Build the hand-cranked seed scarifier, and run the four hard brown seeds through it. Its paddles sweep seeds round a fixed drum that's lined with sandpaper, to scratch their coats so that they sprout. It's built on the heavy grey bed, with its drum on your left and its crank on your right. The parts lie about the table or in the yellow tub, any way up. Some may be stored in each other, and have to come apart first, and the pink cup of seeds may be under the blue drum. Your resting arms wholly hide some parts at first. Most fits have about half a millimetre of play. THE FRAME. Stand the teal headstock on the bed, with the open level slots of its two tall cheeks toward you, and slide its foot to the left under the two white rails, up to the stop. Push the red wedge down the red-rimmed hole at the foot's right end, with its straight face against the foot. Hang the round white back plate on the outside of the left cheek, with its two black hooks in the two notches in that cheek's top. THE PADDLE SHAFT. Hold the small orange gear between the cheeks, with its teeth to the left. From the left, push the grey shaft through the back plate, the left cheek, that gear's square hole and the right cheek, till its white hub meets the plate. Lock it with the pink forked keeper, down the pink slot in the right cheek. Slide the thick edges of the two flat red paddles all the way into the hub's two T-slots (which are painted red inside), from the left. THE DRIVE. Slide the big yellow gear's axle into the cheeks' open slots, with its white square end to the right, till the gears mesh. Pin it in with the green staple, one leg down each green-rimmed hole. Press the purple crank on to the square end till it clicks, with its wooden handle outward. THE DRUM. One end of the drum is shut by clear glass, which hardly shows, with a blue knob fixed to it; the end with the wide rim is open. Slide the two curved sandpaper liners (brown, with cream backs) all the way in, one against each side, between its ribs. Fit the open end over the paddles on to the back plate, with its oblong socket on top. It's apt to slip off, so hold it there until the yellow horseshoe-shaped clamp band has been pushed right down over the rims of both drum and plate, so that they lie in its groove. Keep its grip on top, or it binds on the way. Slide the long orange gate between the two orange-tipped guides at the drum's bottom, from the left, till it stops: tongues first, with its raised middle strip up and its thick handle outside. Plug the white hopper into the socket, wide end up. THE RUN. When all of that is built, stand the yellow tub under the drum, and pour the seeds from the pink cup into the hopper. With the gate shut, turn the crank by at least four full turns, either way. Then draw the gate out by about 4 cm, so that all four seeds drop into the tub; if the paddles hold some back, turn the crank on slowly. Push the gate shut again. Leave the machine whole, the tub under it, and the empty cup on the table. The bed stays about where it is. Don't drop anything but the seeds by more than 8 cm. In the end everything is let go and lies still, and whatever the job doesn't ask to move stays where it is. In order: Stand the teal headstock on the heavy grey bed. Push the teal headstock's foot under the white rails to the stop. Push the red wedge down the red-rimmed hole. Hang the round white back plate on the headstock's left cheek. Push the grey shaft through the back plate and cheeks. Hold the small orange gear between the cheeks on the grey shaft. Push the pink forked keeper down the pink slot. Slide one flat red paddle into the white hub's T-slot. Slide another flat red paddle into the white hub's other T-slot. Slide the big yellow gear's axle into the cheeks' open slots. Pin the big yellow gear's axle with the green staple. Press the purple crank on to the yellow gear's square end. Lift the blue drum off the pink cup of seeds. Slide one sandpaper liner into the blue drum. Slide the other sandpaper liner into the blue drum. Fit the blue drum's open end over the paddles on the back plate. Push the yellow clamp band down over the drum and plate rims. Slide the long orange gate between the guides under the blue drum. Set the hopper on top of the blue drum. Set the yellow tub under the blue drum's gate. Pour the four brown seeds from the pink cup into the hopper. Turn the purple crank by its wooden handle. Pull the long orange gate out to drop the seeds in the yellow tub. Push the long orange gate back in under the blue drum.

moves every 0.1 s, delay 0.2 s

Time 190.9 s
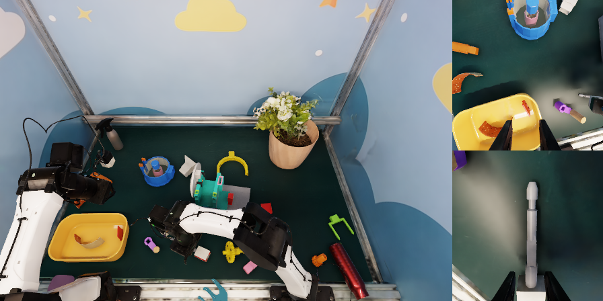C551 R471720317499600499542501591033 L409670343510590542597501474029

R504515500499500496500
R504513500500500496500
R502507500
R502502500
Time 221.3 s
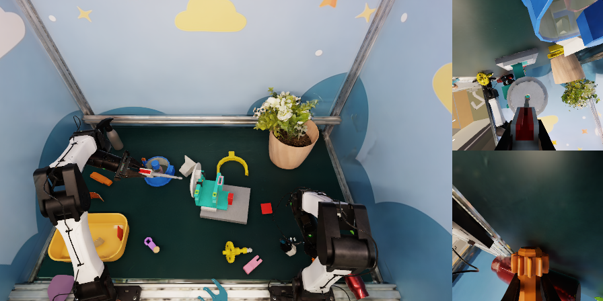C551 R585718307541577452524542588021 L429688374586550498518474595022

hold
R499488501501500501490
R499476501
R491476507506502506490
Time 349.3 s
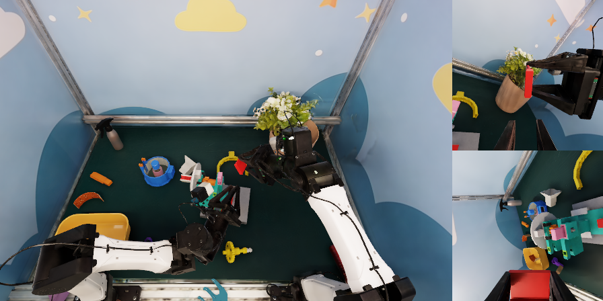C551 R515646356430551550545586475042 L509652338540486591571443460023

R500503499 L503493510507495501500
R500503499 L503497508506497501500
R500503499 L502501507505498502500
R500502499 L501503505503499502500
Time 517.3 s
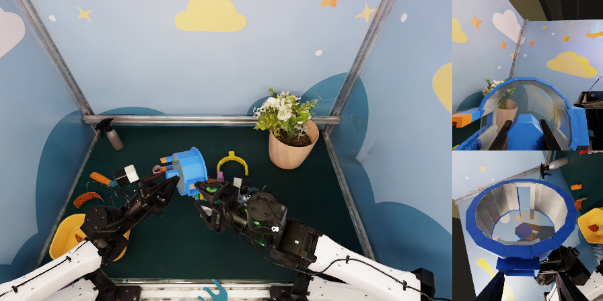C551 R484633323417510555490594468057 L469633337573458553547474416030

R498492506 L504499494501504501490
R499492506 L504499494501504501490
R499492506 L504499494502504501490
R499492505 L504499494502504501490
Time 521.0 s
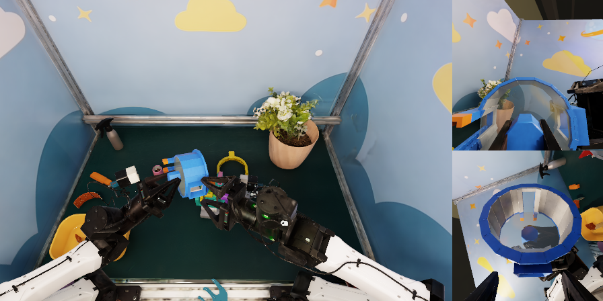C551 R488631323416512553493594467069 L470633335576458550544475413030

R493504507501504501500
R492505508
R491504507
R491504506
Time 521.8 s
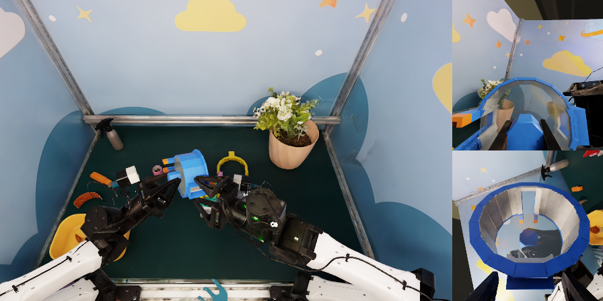C551 R484631325418511556491595469069 L470633335576458550544475413030

R498501501
R498501502
R498502501
R499503501
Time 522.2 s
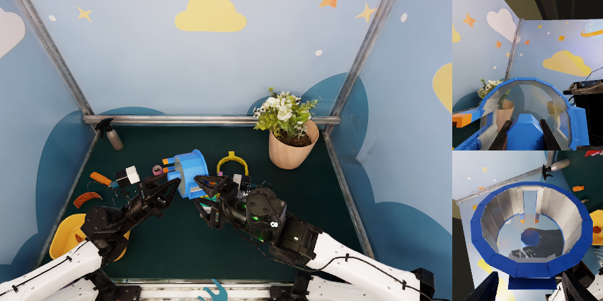C551 R483631325418510556491595469070 L470633335576458550544475413030

R500503501
R500503500
hold
hold
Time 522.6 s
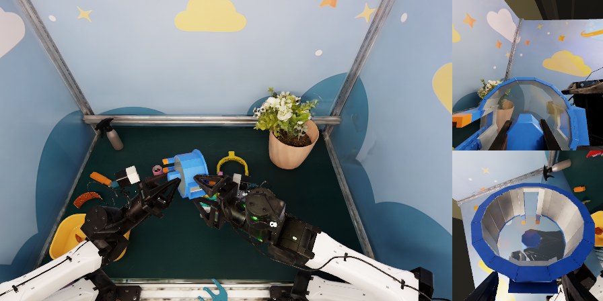C551 R483631325418509557490595469070 L470633335576458550544475413030

hold
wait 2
R499500499500500500460
R500500499500500500460
R500500499500500500460
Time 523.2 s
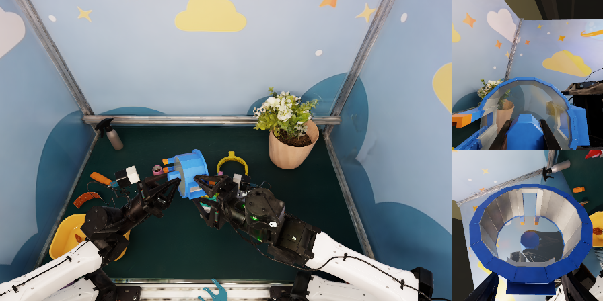C551 R483632326418510557490595469061 L470633335576458550544475413030

R500499499500500500463
R500499499500500500463
R500500499500500500463
R500500500
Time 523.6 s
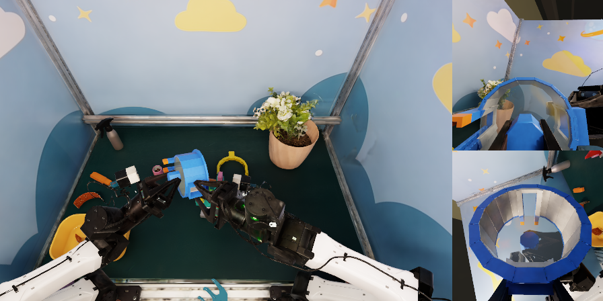C551 R483632326418510557490595469038 L470633335576458550543475413030

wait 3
L500501500500500500520
L500501500500500500520
L500501500500500500518
R500493500 L501507502
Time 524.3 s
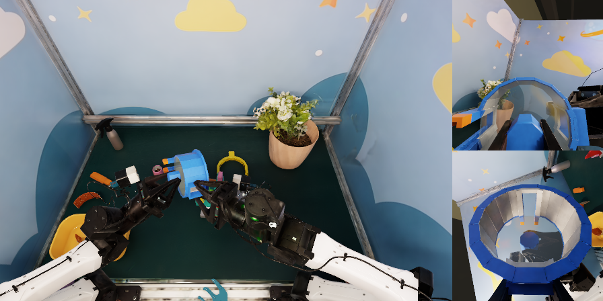C551 R483632325419511557491595469038 L470632335575457549543476413039

R500486499502499504490 L502511503496500503500
R500485499502499505490 L502511503496500503500
R500485499502499505490 L496515499496500503500
R500486500502500504490 L489517495497500503500
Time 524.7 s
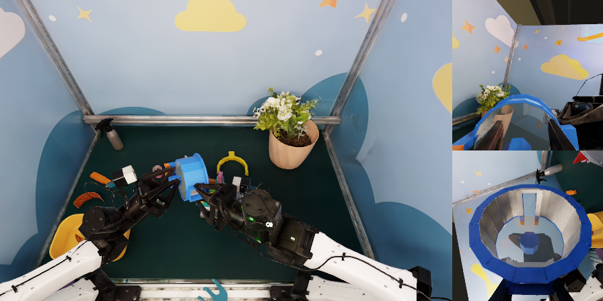C551 R483635326419515557494594467038 L470630334575455549543477413048

R501486500502500504490 L484519491497500502500
R501488500501500503490 L486520491497500502500
R501489500501500503490 L491520492496501502500
R501492500 L493519495496501503500
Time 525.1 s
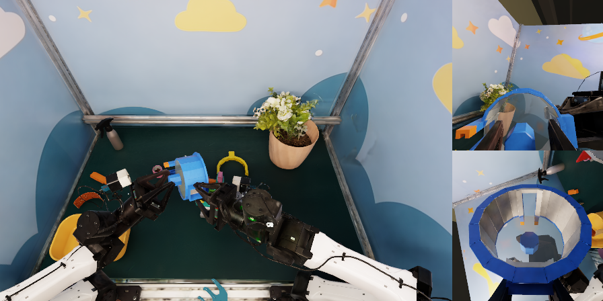C551 R483634326419513557493594468038 L466632333574455550544477413048

R501496500 L496517498496501503500
L497516499496501503500
L498517498496502503500
L496518498496501503500
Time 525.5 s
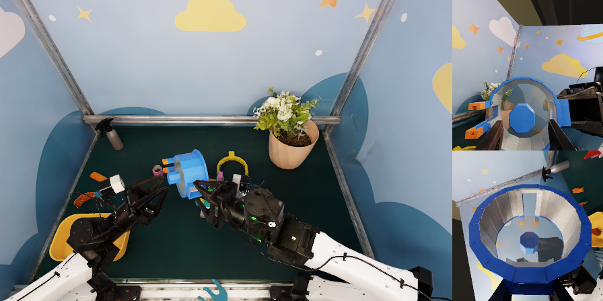C551 R483632326418510557490595469038 L463633330574455550544477413048

L495517497497501502500
L496516498497501502500
L499515499496501502500
L500512500497501502500
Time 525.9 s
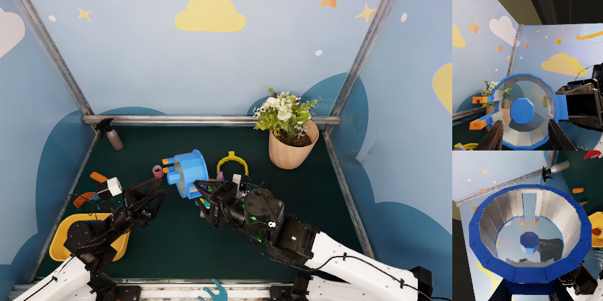C551 R483632326418510557490595469038 L461635329574455550544477413048

L501512501497501502500
L502512502496501502500
L502512502496501502500
L501512502496501502500
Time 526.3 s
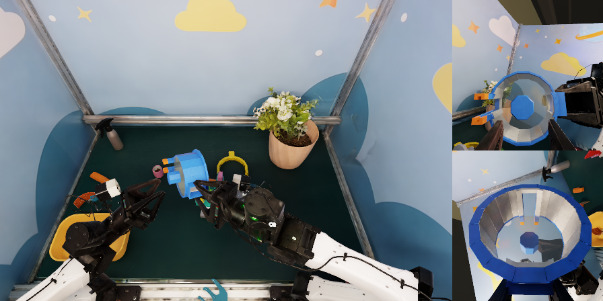C551 R483632325418510557490595469038 L460635328575455549544477413048

L501511502497500502500
L501507501
L500502500
hold
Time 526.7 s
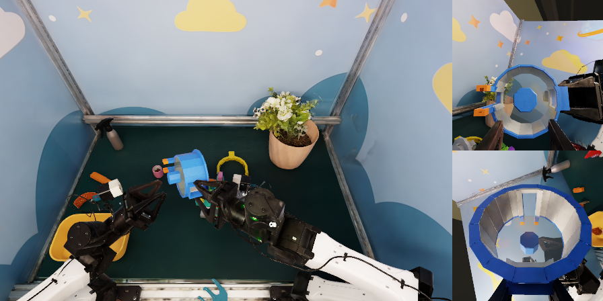C551 R483631325418510557490595469038 L461638329576458550544475414048

hold
hold
hold
L496502500496499500500
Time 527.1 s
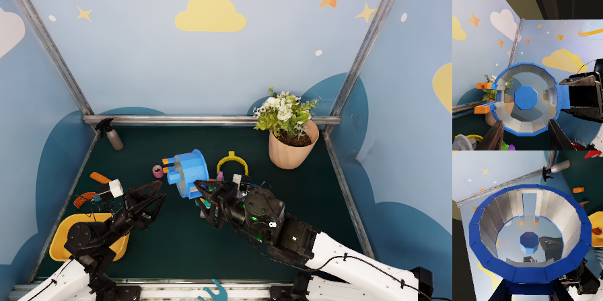C551 R483631325418510557490595469038 L461638329576459551544475414048

L492504499491498500500
L486507499484495500494
L482510502478493500494
L480514506473491500492
L478514507471490500495
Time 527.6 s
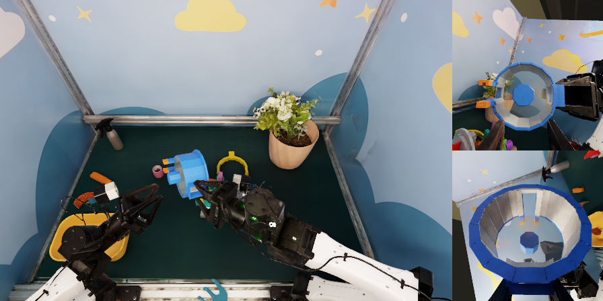C551 R483632325419510557490594469038 L458639326575461554545470416045

L477518509469489500493
L476521509469488500495
L475520507469487500493
L474519505470486500495
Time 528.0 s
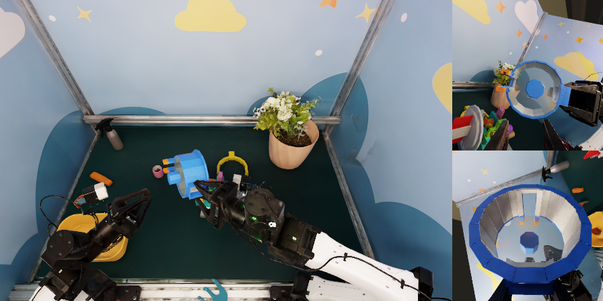C551 R483632325419511557490594469038 L452640325570474567550451429035

R494503498502500496490 L473517503472485500493
R488506496505500491490 L472517501473485499495
R479510494508500485490 L471517501474484499494
R473514495511501480490 L470516499475483499500
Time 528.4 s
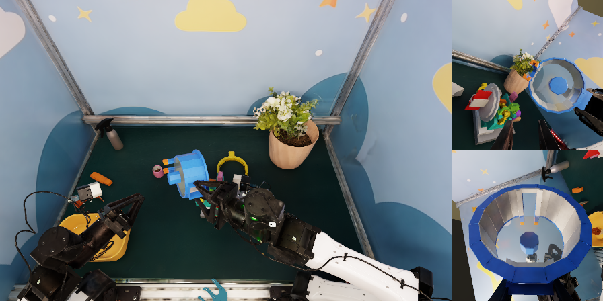C551 R483632325418511557490594469038 L446644326563492577556436448028

R471518498513503477490 L470514499476482500500
R473520499514504475490 L470515499476482500500
R476519500515504475490 L470517500476482501500
R477518500516503475490 L470517499476481501500
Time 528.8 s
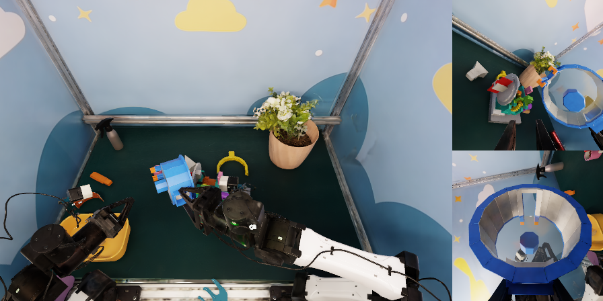C551 R474635322419519556507597477038 L438648325550514586562425476022

R479518501517502475490 L470516498477481501500
R479519500518502474490 L471516496478481502500
R481523500518501473490 L469518496479480502500
R482525500518501473490 L469520496480479503500
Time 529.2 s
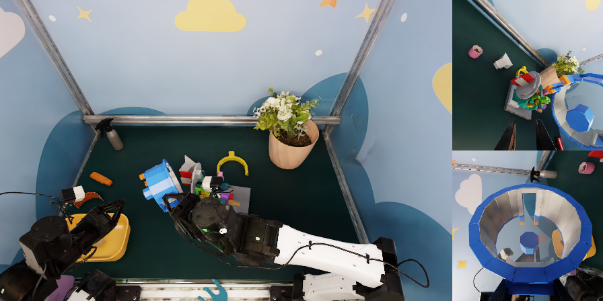C551 R466638320423527558525596488038 L431652324537532587564423501022

R486530501518500473490 L468522496480479503500
R489533502518500473490 L469523495481479503500
R493538502518500473490 L469524495481479503500
R495540503518499474490 L471525494481480502500
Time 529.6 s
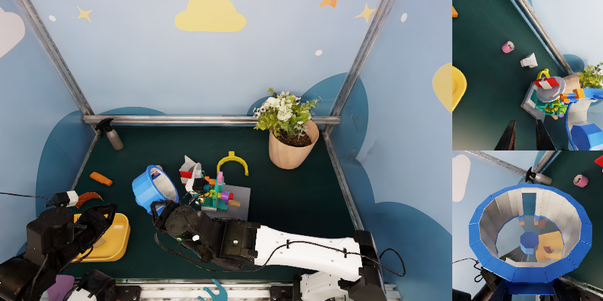C551 R458645318429535561548588505038 L422659324518554582563429532022

R497542503518499474490 L471525494482480501500
R499546504518498473490 L472525494482480500500
R499551503518498472490 L475525494482482499500
R498553503518498472490 L477527494482483497500
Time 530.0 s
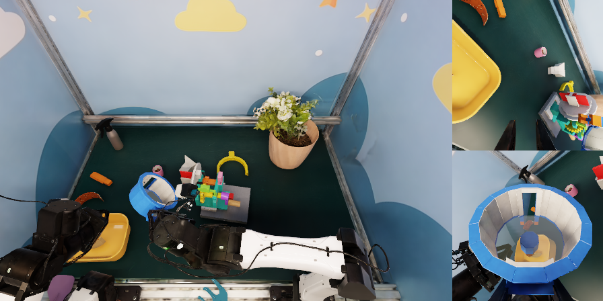C551 R455653318434540564564574520038 L413668322500570571555440559022

R498552502518497473490 L478528494482483496500
R499549503518497473490 L480530493481483495500
R500548503518497473490 L481531492481484494500
R501547504518497473490 L481531492481483494500
